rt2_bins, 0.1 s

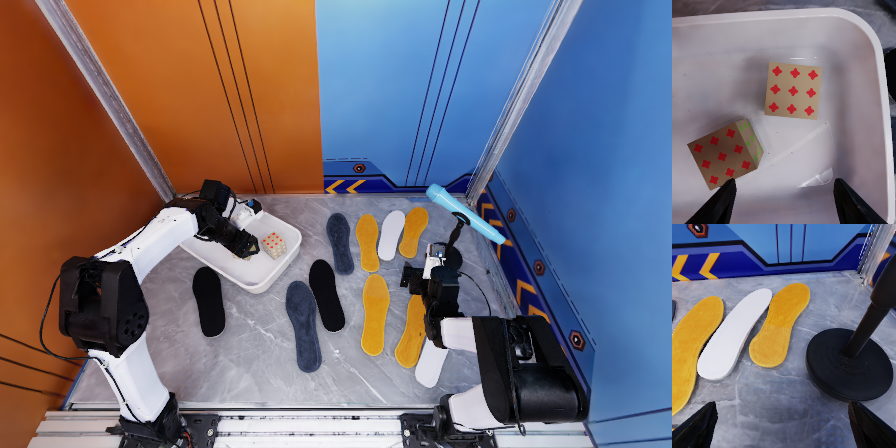R 381 -313 81, 91 -8 -41, -9 -100 -1, 92. L 437 197 117, 31 -27 -91, -61 -79 2, 74. Camera -61 -64 788, 65 0 -76, 0 -100 -1

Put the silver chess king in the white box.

0 128 128 128 128 128 128 0 120 136 129 128 128 139 48
